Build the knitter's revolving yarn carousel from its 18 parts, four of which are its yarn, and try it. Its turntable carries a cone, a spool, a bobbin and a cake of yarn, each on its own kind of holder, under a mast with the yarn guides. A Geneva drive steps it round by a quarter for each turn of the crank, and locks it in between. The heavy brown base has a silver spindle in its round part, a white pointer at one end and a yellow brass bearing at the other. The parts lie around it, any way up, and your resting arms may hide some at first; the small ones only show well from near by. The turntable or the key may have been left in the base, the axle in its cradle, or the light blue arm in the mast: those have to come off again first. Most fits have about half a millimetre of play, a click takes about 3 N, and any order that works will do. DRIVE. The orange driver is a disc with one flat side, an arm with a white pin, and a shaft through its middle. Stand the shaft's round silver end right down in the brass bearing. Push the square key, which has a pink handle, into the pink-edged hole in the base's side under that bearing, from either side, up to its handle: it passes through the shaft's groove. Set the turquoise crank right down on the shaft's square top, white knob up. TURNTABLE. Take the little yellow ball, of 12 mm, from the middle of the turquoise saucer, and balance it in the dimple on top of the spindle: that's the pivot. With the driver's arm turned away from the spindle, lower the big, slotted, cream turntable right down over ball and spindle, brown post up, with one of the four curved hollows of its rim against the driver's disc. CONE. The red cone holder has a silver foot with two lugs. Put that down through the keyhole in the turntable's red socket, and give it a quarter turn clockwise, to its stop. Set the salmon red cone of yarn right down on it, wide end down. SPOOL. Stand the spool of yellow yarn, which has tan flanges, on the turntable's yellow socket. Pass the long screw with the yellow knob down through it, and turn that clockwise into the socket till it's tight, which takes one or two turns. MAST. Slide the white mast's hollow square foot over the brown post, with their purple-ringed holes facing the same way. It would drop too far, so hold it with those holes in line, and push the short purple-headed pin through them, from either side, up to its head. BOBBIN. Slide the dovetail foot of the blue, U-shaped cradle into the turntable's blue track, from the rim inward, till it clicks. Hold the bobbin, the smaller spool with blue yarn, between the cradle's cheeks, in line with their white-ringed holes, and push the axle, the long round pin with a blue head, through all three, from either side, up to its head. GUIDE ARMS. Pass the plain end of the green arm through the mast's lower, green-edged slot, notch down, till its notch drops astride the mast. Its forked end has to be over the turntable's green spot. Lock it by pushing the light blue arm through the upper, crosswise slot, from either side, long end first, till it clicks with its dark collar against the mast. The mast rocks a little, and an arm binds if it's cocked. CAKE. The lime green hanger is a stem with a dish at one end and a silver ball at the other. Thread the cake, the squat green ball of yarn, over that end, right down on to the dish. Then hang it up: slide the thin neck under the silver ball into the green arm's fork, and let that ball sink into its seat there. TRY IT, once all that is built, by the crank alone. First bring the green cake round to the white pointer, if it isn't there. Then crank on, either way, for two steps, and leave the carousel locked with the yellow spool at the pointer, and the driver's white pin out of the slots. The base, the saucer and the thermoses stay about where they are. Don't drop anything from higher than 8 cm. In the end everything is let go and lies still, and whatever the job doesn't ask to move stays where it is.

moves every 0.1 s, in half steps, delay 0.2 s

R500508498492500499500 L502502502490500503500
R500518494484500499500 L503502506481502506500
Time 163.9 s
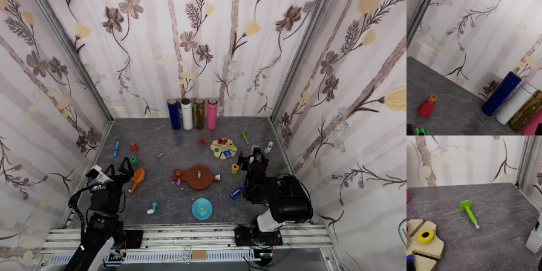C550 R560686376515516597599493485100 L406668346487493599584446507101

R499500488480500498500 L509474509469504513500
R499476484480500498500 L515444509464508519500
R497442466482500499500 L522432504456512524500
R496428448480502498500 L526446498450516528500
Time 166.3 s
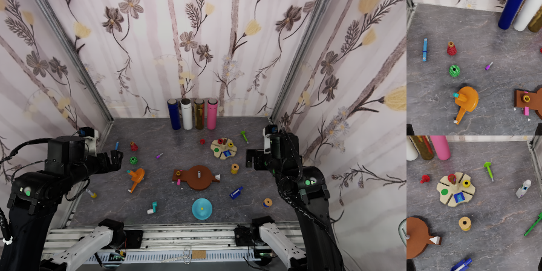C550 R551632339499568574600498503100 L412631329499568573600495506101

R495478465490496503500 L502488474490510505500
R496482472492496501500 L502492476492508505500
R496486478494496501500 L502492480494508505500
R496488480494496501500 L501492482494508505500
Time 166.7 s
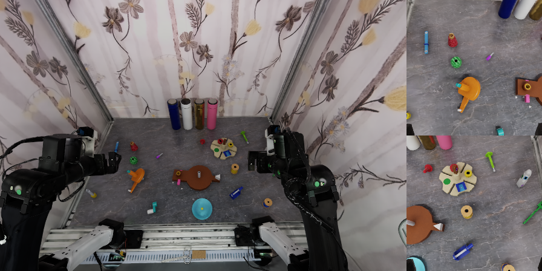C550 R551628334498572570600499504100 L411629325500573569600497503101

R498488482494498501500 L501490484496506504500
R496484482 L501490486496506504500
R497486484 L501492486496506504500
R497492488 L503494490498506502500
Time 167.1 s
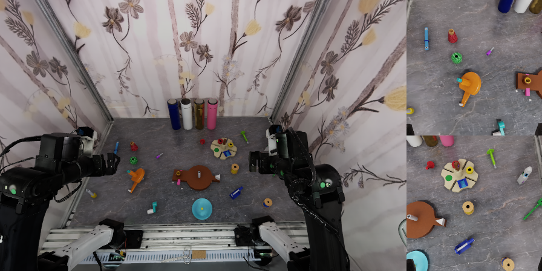C550 R550626331497573568600499505100 L411628323500575566600499501101

R501496490 L503494492498506502500
R500498494 L502496494
R500498496 L502494496
R500496498 L502496496
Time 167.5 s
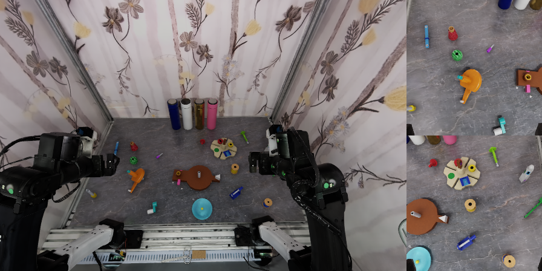C550 R550625330496574567600500506100 L411627323500576565600500501101

R500496498 L502494496
R500496498 L500494496
L500496498
hold
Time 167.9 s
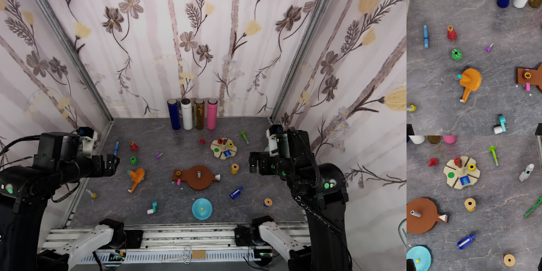C550 R550625330496574567600500506100 L411627322500576565600500499101

hold
hold
hold
R495512510498510506460
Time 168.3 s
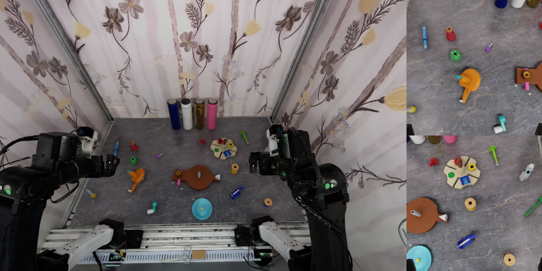C550 R550624329496574567600500506100 L412626322501576565600500498101

R491524517493520509460
R474546524489526509460
R461564531487528507475
R455570532487530507484
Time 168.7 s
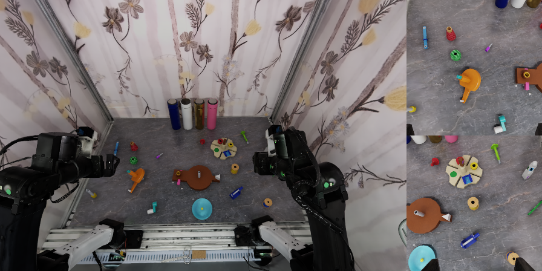C550 R548626330495576565600503504057 L411626322501576565600500498101

R457564529494532505500
R454558522500530504500
R451558516502526502500
R469542513504522500500
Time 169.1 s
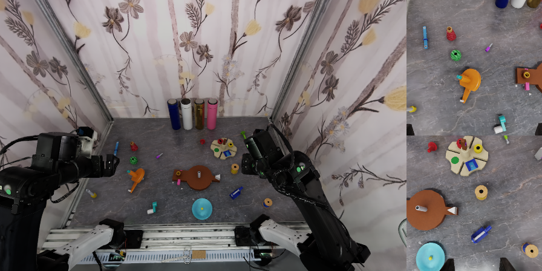C550 R539638332498582557600504498037 L411626322501576565600500498101

R467538513508520499500
R457536512510516499500
R441548509510512497500
R455542512508512497500
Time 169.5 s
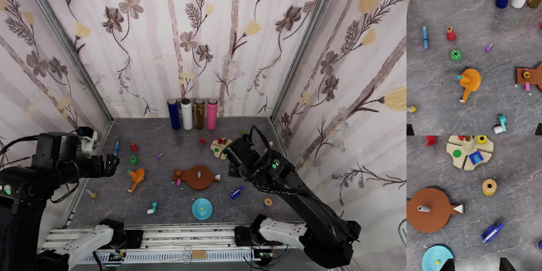C550 R530645333501583556600504493037 L411626322501576565600500498101

R452536516508512497500
R448530522510510497500
R434534523510506497500
R448530522510506497500
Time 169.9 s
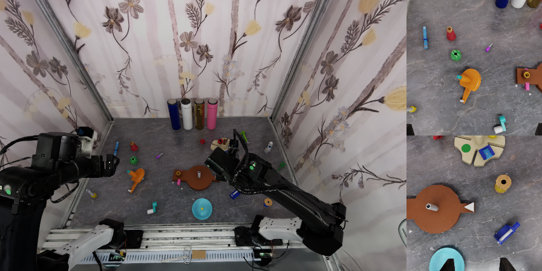C550 R520652333503583556600502492037 L411626322501576565600500498101

R448530522510506497500
R446530522510506497500
R434538525510504495500
R450528522510504497500
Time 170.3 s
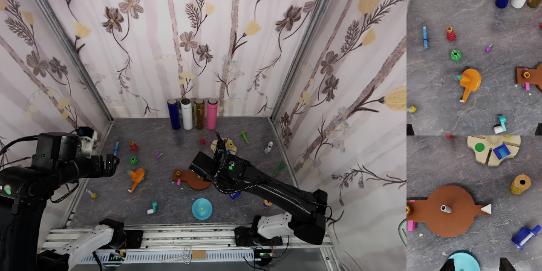C550 R509657335504581558600501492037 L411626322501576565600500498101

R450524520512506499500
R446522520514506501500
R434532519514506499500
R448524518512506499500
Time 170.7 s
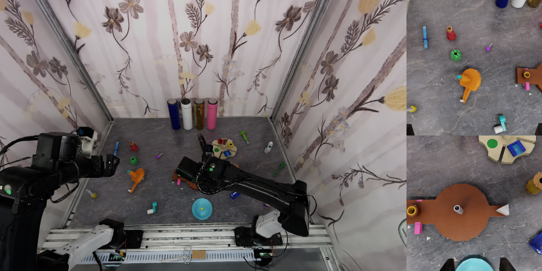C550 R499664337505581559600499492037 L411627322501576565600500498101

R451526516512506499500
R449526514514506501500
R437536513514504501500
R453530510512504499500
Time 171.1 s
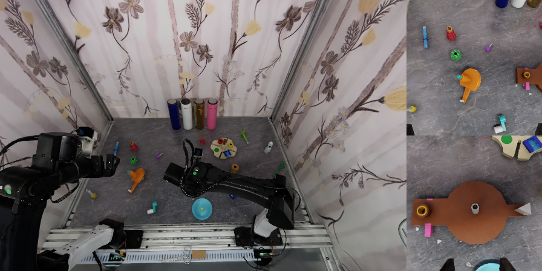C550 R489670337507579561600498491037 L411627322501576565600500498101

R455532508514504499500
R453532508514504501500
R441542505516504501500
R457536506512504499500
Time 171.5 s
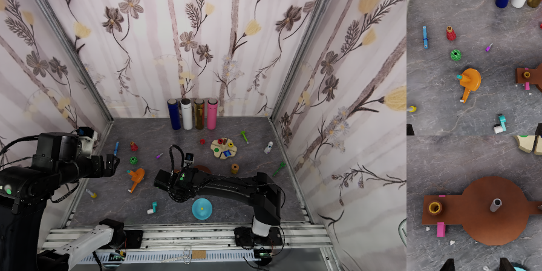C550 R480677337507578563600499491037 L411627322501576565600500498101

R461540505512504499500
R461540505514502499500
R454548502514502499500
R462544501512500499500
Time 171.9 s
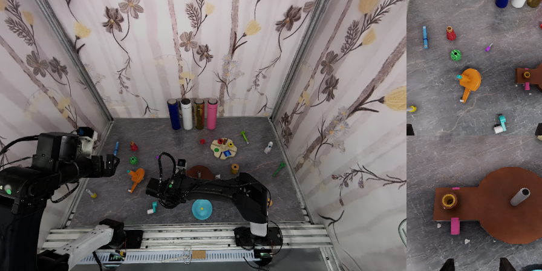C550 R472685336507576565600499491037 L411627322501576565600500498101

R475540506510502497500
R487532513510502497500
R493532515510502495500
R495532512509502493500
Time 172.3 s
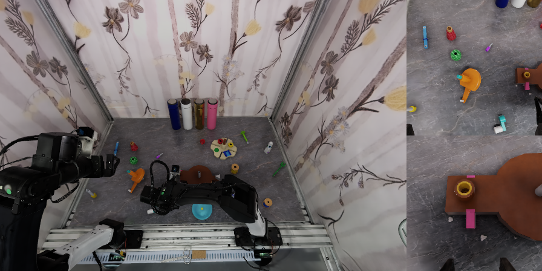C550 R466693334506574567600499492037 L411627322501576565600500498101

R499528510509500493500
R501522508509500493500
R503518508509500493500
R507522509507500491500
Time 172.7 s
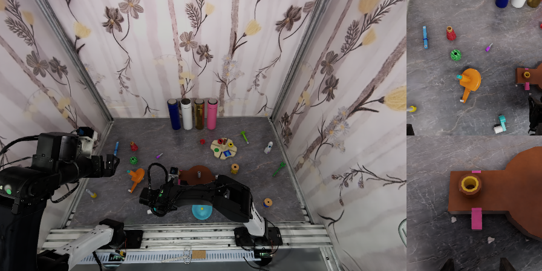C550 R464698335506574567600499492037 L411627322501576565600500498101

R509524509507500489500
R509526509507500489500
R511518509507502489500
R513512507507502491500
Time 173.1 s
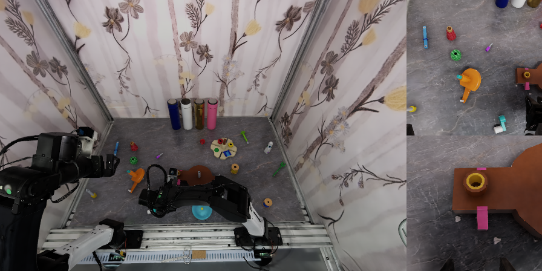C550 R462700335505573568600500492037 L411627322501576565600500498101

R513506507507500491500
R513502507507500493500
R513502507507500493500
R515504507507500491500
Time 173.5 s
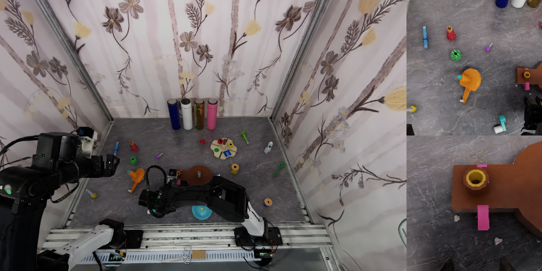C550 R462702335506573568600499492037 L411627322501576565600500498101

R516504505505500490500
R514506503503500492500
R512508501501500492500
R510508499500500494500
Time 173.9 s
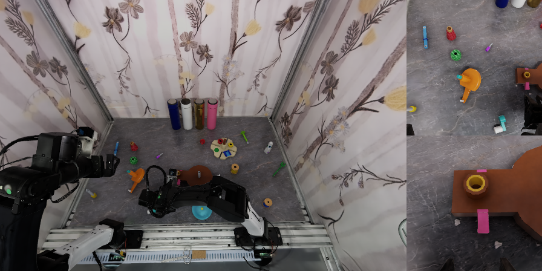C550 R462701336507571570600499492037 L411627322501576565600500498101

R508506499
R504504498
hold
hold
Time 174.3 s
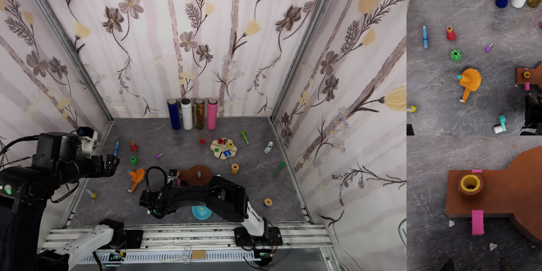C550 R464702336509571570600496492037 L411627322501576565600500498101

hold
R501514516
R504526528
R503534536
R501530536
